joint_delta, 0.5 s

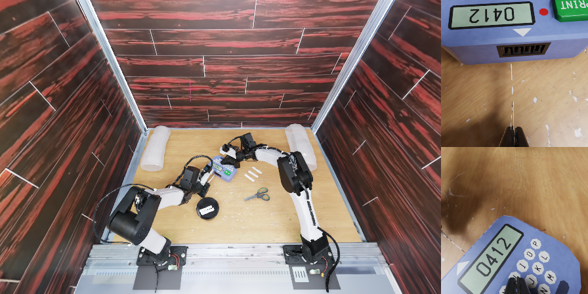R joints 26 135 99 -19 -52 -46, 433 44 58, -2 86 -51, 100 0 -3, 0. L joints -24 88 32 9 9 11, 315 131 31, 53 -43 -73, -62 -78 0, 0. Camera -127 58 876, 63 0 -77, -1 -100 -1

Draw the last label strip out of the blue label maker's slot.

R503492498496508501500 L550391493370579588500
